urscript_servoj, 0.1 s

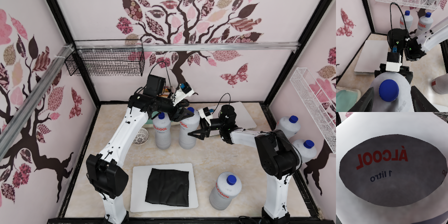R joints 19 117 69 45 -77 -2, 384 0 221, -10 100 -1, 99 10 -3, 78. L joints -23 104 112 -50 44 31, 375 12 354, 22 -84 -49, -97 -26 1, 53. Camera -128 87 918, 66 1 -75, -1 -100 -2
servoj([0.3296, 2.0401, 1.2069, 0.7808, -1.3396, -0.0305]) # right
rq_move(45) # right
servoj([-0.3961, 1.8130, 1.9597, -0.8752, 0.7695, 0.5328]) # left
rq_move(112) # left

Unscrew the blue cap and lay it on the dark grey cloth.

servoj([0.3296, 2.0409, 1.2069, 0.7808, -1.3395, -0.0305]) # right
rq_move(153) # right
servoj([-0.4127, 1.8346, 1.9557, -0.8363, 0.7414, 0.5028]) # left
rq_move(111) # left
